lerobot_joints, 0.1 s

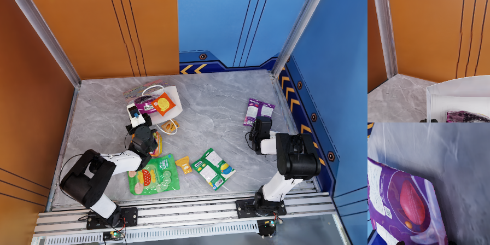R joints -5 98 29 30 14 101, 378 -383 25, 72 -31 -62, -57 25 -79, 35. L joints -36 94 35 64 -60 4, 385 207 217, 90 43 5, 43 -90 0, 3. Camera -125 19 954, 51 -3 -86, -7 -100 -1
{"right_j1.pos": -5.3, "right_j2.pos": 98.4, "right_j3.pos": 29.0, "right_j4.pos": 29.6, "right_j5.pos": 13.8, "right_j6.pos": 101.0, "right_grip.pos": 38, "left_j1.pos": -35.7, "left_j2.pos": 94.4, "left_j3.pos": 35.0, "left_j4.pos": 64.3, "left_j5.pos": -60.5, "left_j6.pos": 4.2, "left_grip.pos": 3}

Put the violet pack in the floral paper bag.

{"right_j1.pos": -5.7, "right_j2.pos": 98.9, "right_j3.pos": 28.3, "right_j4.pos": 31.3, "right_j5.pos": 12.3, "right_j6.pos": 99.9, "right_grip.pos": 34, "left_j1.pos": -35.7, "left_j2.pos": 94.4, "left_j3.pos": 35.0, "left_j4.pos": 64.3, "left_j5.pos": -60.5, "left_j6.pos": 4.2, "left_grip.pos": 0}
